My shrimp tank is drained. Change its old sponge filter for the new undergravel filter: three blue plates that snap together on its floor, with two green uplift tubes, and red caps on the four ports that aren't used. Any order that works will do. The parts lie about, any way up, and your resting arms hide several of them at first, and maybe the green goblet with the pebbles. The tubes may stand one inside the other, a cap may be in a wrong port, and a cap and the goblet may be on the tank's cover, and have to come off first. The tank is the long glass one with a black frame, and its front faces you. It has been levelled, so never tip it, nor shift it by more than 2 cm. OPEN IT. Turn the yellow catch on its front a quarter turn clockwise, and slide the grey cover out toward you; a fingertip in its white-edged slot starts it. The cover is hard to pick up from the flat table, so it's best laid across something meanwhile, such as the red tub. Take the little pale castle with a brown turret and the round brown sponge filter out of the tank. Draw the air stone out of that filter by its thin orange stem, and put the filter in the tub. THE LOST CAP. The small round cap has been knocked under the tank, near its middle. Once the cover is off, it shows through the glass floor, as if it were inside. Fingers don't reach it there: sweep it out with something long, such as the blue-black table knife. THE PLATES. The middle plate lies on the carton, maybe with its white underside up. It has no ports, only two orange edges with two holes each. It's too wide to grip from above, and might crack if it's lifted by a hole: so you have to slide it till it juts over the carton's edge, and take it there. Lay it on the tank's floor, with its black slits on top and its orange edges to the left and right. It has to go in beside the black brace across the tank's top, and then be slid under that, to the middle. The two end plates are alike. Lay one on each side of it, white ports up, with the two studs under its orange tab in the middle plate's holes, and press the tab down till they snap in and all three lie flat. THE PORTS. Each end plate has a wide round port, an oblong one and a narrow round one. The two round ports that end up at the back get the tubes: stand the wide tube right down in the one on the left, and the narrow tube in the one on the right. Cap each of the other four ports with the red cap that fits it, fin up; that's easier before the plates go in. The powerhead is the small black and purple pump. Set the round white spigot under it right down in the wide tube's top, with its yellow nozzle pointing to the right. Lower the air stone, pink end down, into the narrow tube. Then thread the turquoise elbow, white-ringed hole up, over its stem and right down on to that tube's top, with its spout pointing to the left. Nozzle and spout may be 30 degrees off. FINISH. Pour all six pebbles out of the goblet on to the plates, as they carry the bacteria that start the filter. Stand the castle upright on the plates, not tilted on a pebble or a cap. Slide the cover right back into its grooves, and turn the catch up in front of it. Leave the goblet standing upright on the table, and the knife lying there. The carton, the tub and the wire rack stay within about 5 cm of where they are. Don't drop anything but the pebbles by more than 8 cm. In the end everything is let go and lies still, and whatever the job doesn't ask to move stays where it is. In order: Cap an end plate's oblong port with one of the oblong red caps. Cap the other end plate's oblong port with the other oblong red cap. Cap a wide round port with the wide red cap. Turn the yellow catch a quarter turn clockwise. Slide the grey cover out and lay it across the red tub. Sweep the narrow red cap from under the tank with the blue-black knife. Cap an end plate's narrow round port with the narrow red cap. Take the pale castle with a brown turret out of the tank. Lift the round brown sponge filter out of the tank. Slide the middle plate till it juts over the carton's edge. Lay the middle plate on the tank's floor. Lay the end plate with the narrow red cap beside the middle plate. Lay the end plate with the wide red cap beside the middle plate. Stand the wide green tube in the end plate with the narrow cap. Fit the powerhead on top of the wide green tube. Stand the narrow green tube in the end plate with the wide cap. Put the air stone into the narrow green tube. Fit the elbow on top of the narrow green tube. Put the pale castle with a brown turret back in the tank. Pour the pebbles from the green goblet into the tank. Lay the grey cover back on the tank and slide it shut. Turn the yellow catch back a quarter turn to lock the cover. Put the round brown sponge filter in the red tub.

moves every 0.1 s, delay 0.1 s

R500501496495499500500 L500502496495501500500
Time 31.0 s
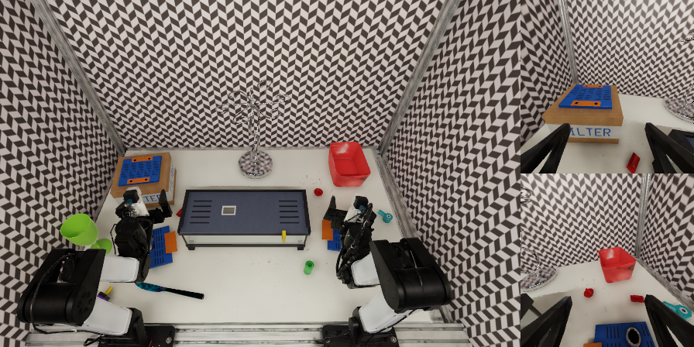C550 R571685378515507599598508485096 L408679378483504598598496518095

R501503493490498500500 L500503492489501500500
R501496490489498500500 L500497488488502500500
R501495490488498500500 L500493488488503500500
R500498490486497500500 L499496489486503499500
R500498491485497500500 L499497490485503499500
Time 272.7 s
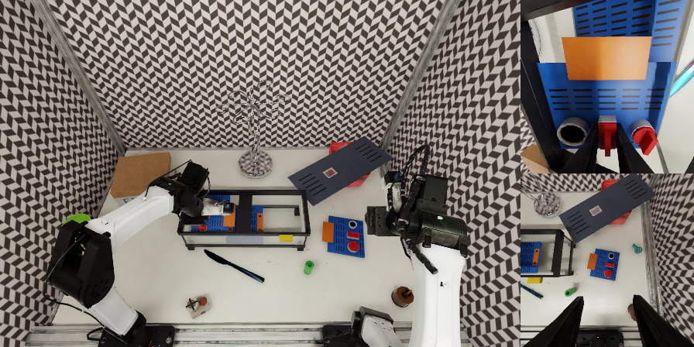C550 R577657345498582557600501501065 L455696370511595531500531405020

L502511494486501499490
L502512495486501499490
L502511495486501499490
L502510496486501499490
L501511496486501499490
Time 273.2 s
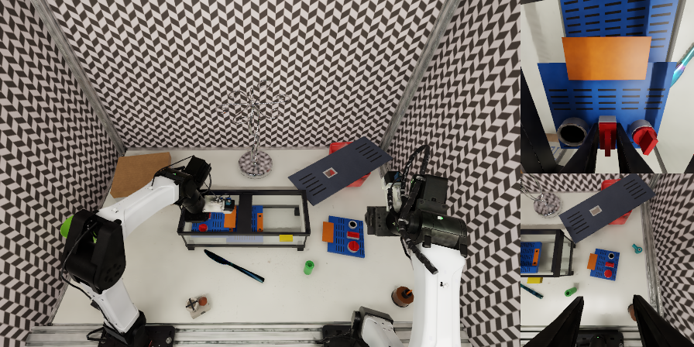C550 R577657345498582557600501501065 L455699370512598517500517402019

L500511497487501499490
L498512498489501500490
L496511498492501500490
L495511498493500500490
L494511499494500499490
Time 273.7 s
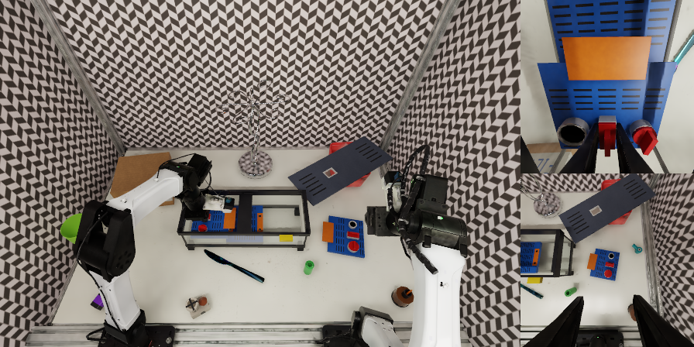C550 R577657345498582557600501501065 L454701370512599507501507400019

L494511499494500499490
L496509499495500500490
L498507499496501500490
L500506499497501500490
L500505499497501500490
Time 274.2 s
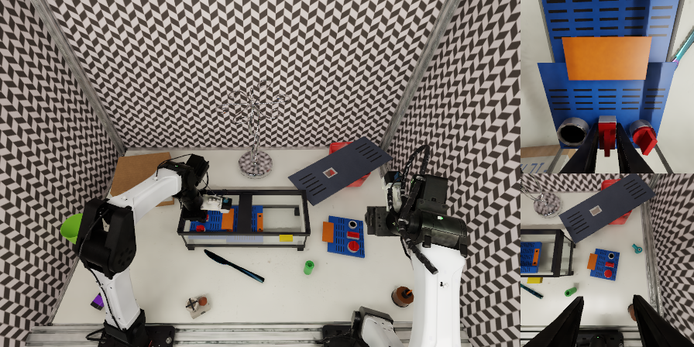C550 R577657345498582557600501501065 L452703370512599504501504400020

L500505499497501500490
L500505499497501500490
L500505499
L500503499
hold
hold
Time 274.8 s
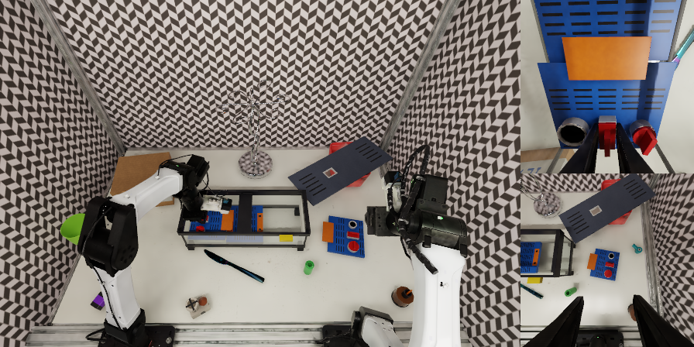C550 R577657345498582557600501501065 L452704370512599502500502400020

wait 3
L499501500
L497502500499499499490
L497503500
L497504500
L497505500
L497506500
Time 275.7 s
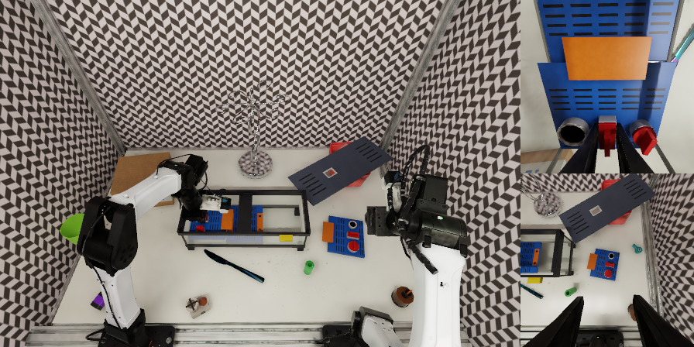C550 R577657345498582557600501501065 L452704370514599501501501400020

L497508500
L497509500
L498509500
L499509500
L500509500
L500509500
L501509500
L502508500
L503508499
L504508499
L504509499
L504510499
L504511499
L503513500
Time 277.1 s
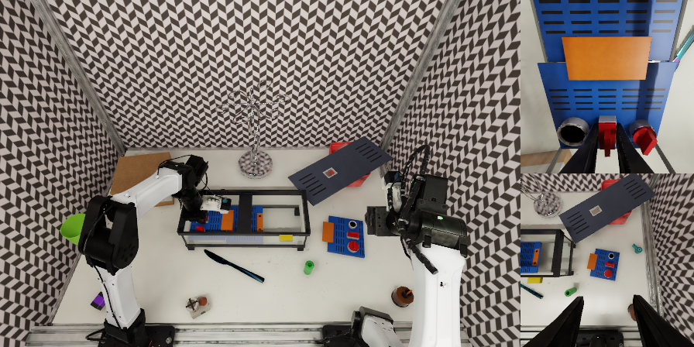C550 R577657345498582557600501501065 L452705370513599500501500400020

L502513501
L502513502
L501514501
L500515500
L500515500
L500515500
L500515500
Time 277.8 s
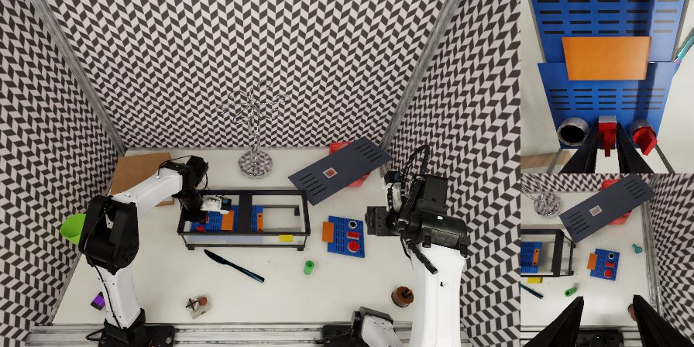C550 R577657345498582557600501501065 L452706370514599500501500400020

L500515500
L500515500
L500515500
L500515500
L500515500
L500510500
L500505499500500501490
L500501500
L500497500
L500493499
L499489499501500502490
L499490499
L499493499
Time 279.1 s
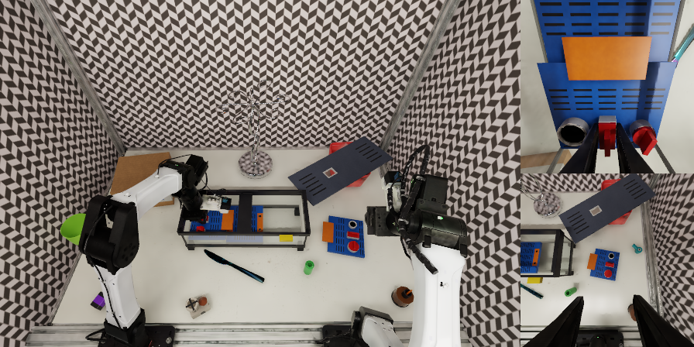C550 R577657345498582557600501501065 L452705370514599499501499400020

L499494499
L499495499
L499495499
L499495499
L499495500
L499495500
L499495500
L500495500
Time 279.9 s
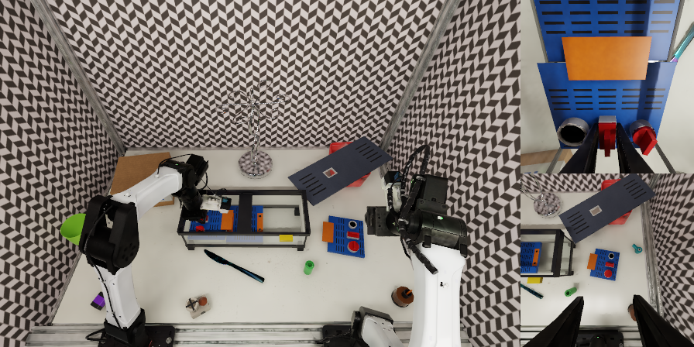C550 R577657345498582557600501501065 L452705370513599499500499400020

L500495500
L501496500
L501498500
hold
hold
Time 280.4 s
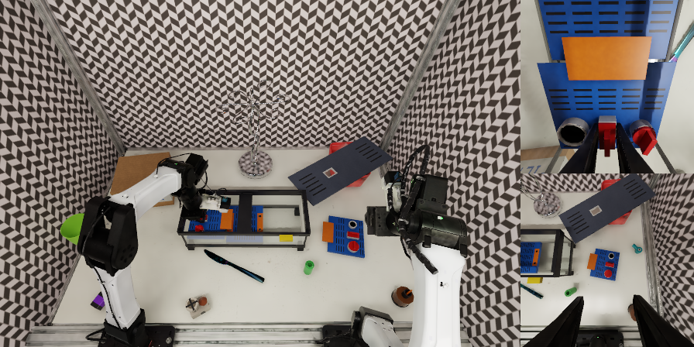C550 R577657345498582557600501501065 L451703370512599501501501400020

hold
L499503500
L496506501
L496507500
L497508500
L498509499
L498510500
L498511500
L498512500
L499513499
L500513499
L501512499
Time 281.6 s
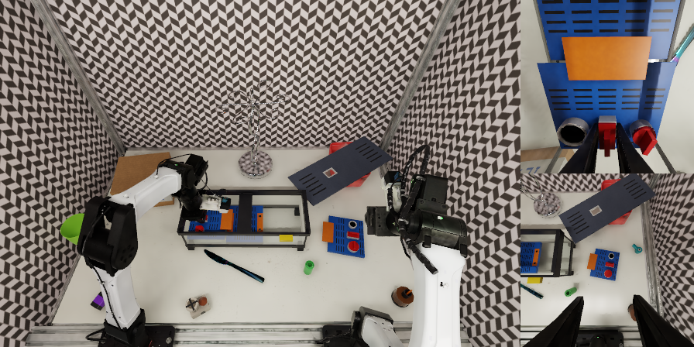C550 R577657345498582557600501501065 L451704370512599501501501400020

L502511499
L503511500
L504511500
L505511500
L506511499
L506512499
L505513499
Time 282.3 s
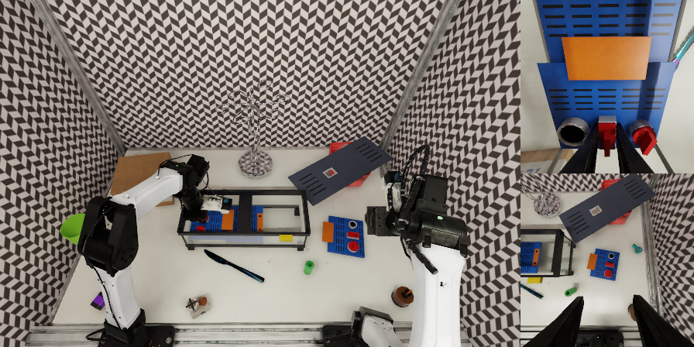C550 R577657345498582557600501501065 L453704370512599502501502400020

L503515499
L502517500
L500518501
L499519502
L498520501
L497521500
L497521500
L497519500
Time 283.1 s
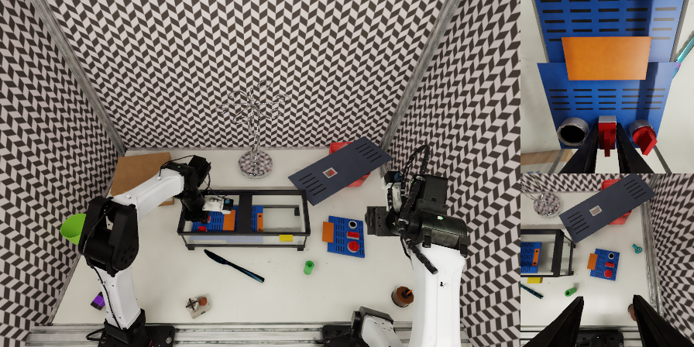C550 R577657345498582557600501501065 L453705370513599502501502400020

L498517500
L498517500
L498517500
L498517500
L499516499
L499515499
L497515500
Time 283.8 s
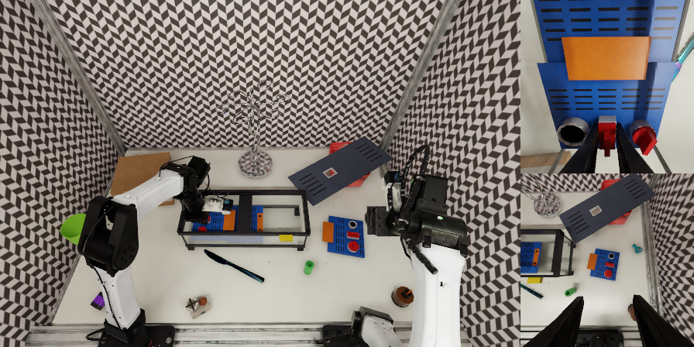C550 R577657345498582557600501501065 L453706370514599502501502400020

L497515500
L497514500
L498514500
L498513500
L498509500
L499504500499500501490
L499500500
L499495500
L495492500
L492490500499500503490
L492490500
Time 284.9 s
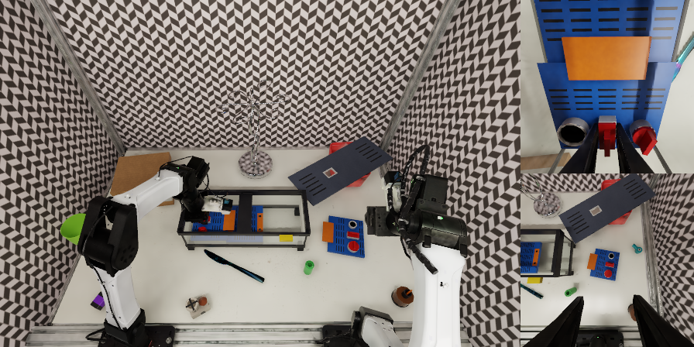C550 R577657345498582557600501501065 L453706370515599502501502400020

L495490499
L496492499
L496493499
L497493499
L497493499
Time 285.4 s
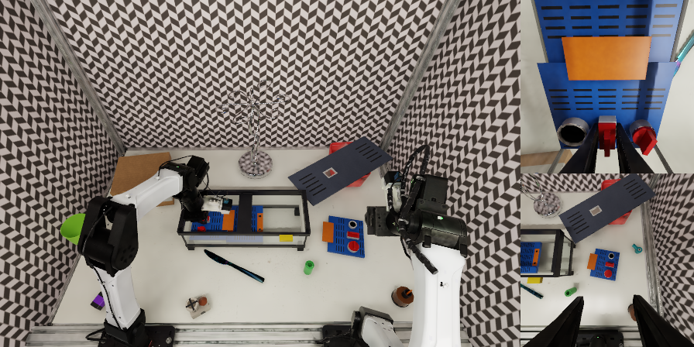C550 R577657345498582557600501501065 L453705370513599502501502400020

L497494499
L498496499
L498498499
hold
hold
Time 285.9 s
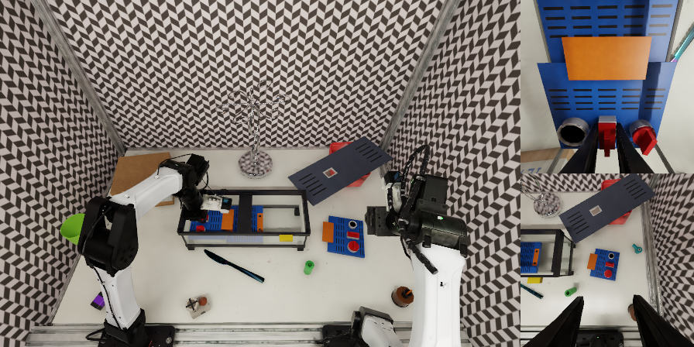C550 R577657345498582557600501501065 L452704370512599501500501400020

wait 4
L498502500
L496505501
L496505501
L497506500
L499508500
L499509500
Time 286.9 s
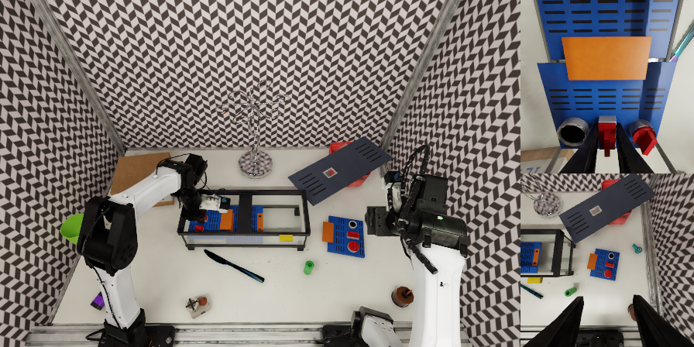C550 R577657345498582557600501501065 L451704370512599501500501400020

L499510500
L499511500
L499511500
L500511500
L502510500
L503509500
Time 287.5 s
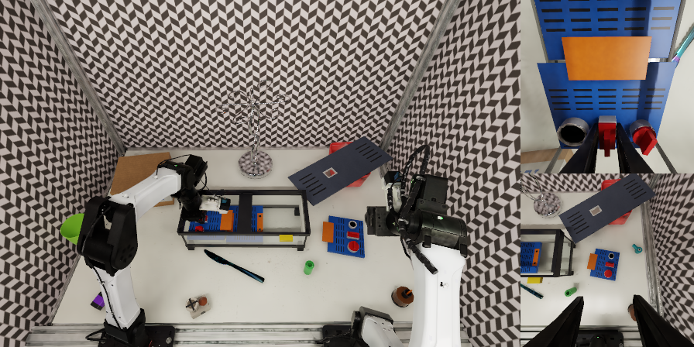C550 R577657345498582557600501501065 L451705370513599501500501400020

L504509500
L506510500
L507510500
L507510500
L508511500
L509512499
L508514500
L507515500
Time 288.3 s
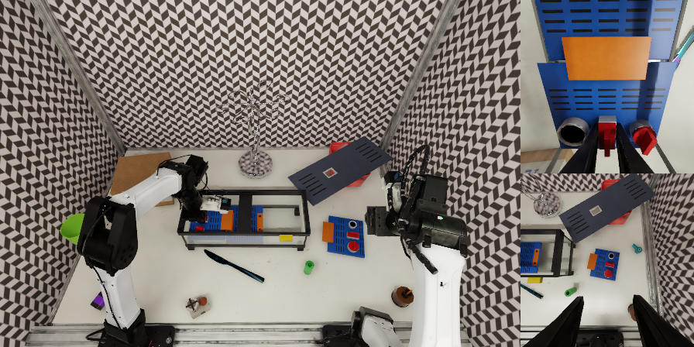C550 R577657345498582557600501501065 L452705370512599501501501400020

L506516501
L505517502
L503518502
L502517501
L502516501
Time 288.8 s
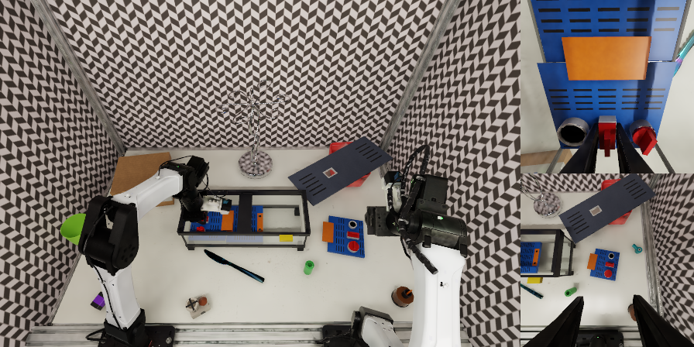C550 R577657345498582557600501501065 L452706370512599501501501400020

L503515500
L503514500
L503514500
L503514500
L503514500
L502512501
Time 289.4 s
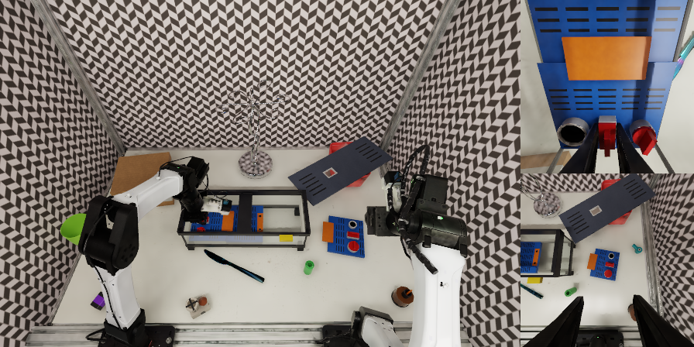C550 R577657345498582557600501501065 L452707370513599501501501400020

L501508501
L501506501
L501506501
L501506501500500501514
L501506501500500501512
L501505501500500501510
